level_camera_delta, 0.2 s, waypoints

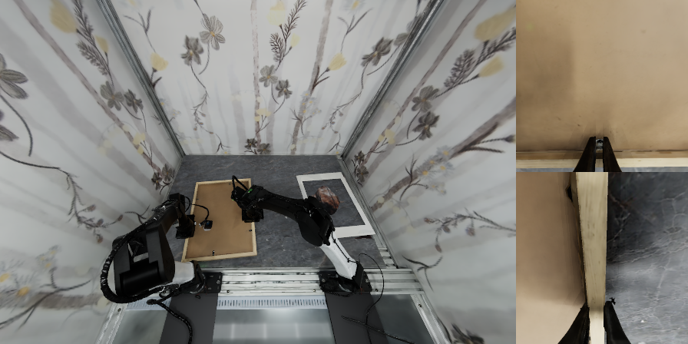R -21 776 314, -1 100 -1, 100 1 10, 14. L -317 776 253, 0 100 -1, 10 -1 -100, 8. Camera 802, 1 77 63, 100 -1 0

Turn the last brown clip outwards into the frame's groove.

R500500500500500500486 L500502500500500500512
